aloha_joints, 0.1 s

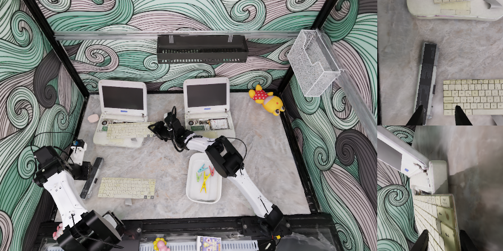R joints 42 153 111 16 -17 75, 478 192 28, 44 79 -42, -9 -43 -90, 33. L joints 41 66 53 -57 20 42, 220 423 158, 47 -4 -88, -8 -100 0, 33. Camera -111 33 987, 53 -3 -84, -3 -100 1
[0.720, 1.144, 0.925, -1.002, 0.343, 0.737, 0.36, 0.737, 2.677, 1.938, 0.278, -0.305, 1.306, 0.36]

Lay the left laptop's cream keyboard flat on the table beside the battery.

[0.720, 1.144, 0.925, -1.002, 0.343, 0.737, 0.37, 0.741, 2.652, 1.910, 0.256, -0.282, 1.321, 0.21]
